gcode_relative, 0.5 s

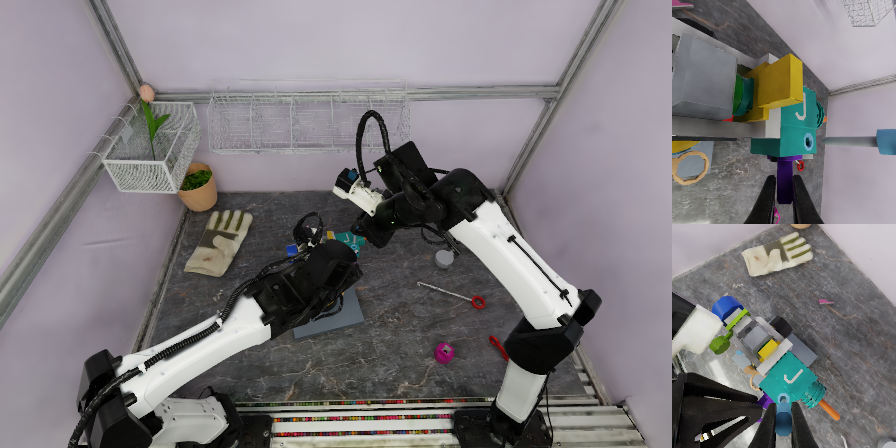R 315 14 345, 34 54 -77, 84 -54 -1, 13. L 275 29 273, 72 -40 -56, 18 -68 72, 11. Camera -110 67 878, 63 -2 -77, -2 -100 0

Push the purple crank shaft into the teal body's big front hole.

T1 G91 G1 X2.7 Y-1.1 Z-5.9 A0.6 B0.5 C-0.5 S0.0
T2 G91 G1 X0.0 Y0.0 Z0.0 A0.0 B0.0 C0.0 S0.0
